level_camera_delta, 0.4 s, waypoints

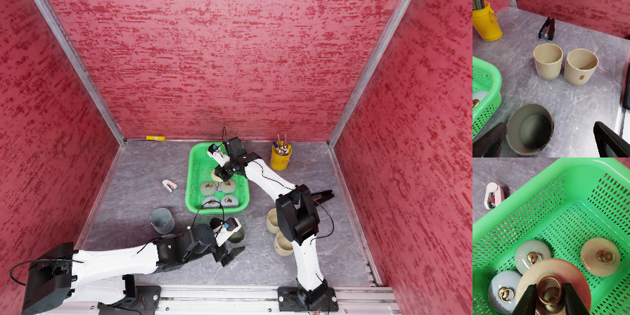R -65 785 549, -52 78 35, 62 6 79, 24. L 2 763 261, 75 51 41, 48 -1 -88, 88. Camera 923, 1 78 62, 100 -1 0

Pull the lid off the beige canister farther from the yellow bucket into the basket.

R451544564507521500490 L500500500500500500501
